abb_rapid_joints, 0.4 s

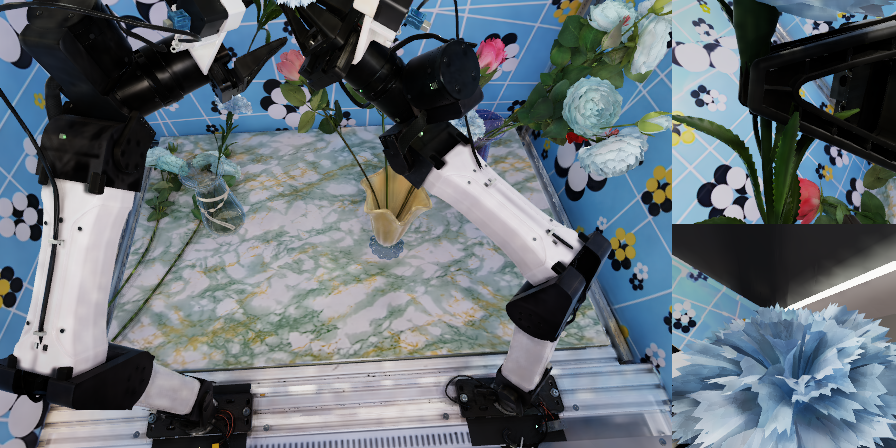R joints 42 107 117 37 -27 0, 309 64 640, 15 73 66, 81 -48 34, 4. L joints -15 88 120 -22 43 34, 340 92 590, 51 -85 11, -62 -45 -64, 51. Camera -88 29 827, 53 -1 -85, -5 -100 -2
T_ROB_R: MoveAbsJ [41.6,106.5,117.0,37.3,-27.1,-0.5], vmax, fine, tool0;
T_ROB_R: g_MoveTo 3.7;
T_ROB_L: MoveAbsJ [-15.3,88.1,119.5,-21.9,43.5,33.9], vmax, fine, tool0;
T_ROB_L: g_MoveTo 51.5;

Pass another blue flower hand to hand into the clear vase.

T_ROB_R: g_MoveTo 0.0;
T_ROB_L: MoveAbsJ [-15.1,88.6,120.7,-22.6,43.8,33.8], vmax, fine, tool0;
T_ROB_L: g_MoveTo 11.5;
